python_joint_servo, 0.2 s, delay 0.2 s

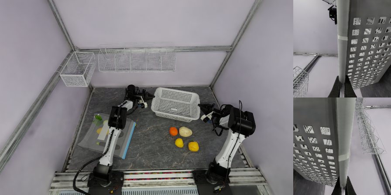R joints -26 128 56 74 -84 -85, 441 -334 115, 53 85 0, 4 -2 100, 8. L joints -13 162 125 41 84 84, 540 7 108, -13 -99 0, -4 0 -100, 8. Camera -116 78 886, 64 -2 -77, -2 -100 0
right.servo_j([-0.458, 2.241, 0.986, 1.291, -1.460, -1.487])
right.gripper.move(0.008)
left.servo_j([-0.232, 2.834, 2.186, 0.723, 1.473, 1.463])
left.gripper.move(0.008)

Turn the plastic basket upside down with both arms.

right.servo_j([-0.470, 2.050, 0.854, 1.263, -1.418, -1.118])
right.gripper.move(0.000)
left.servo_j([-0.233, 2.631, 1.954, 0.738, 1.472, 1.121])
left.gripper.move(0.001)
